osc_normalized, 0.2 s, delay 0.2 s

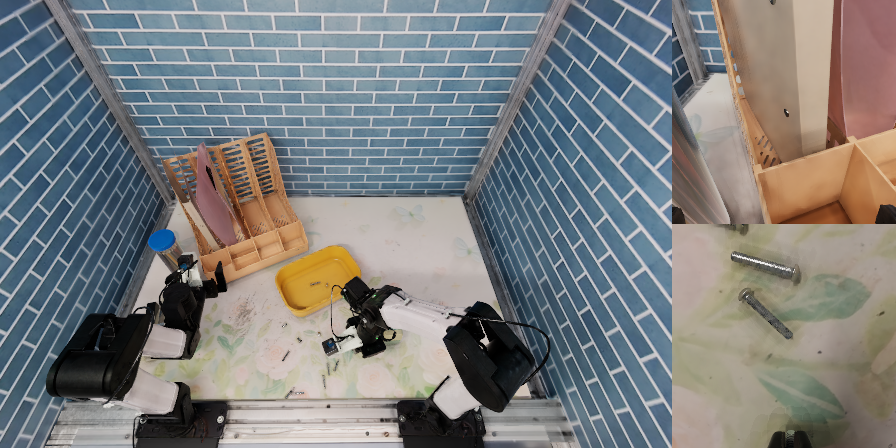R 161 -114 30, -11 23 -97, 92 38 -1, 7. L 361 323 118, 97 12 -20, 12 -99 -3, 93. Camera -122 -51 901, 63 -1 -77, -1 -100 1

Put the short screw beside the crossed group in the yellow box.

[0.008, 0.010, 0.027, -0.003, 0.003, 0.000, 0.96, 0.000, 0.000, 0.000, 0.000, 0.000, 0.000, -0.99]
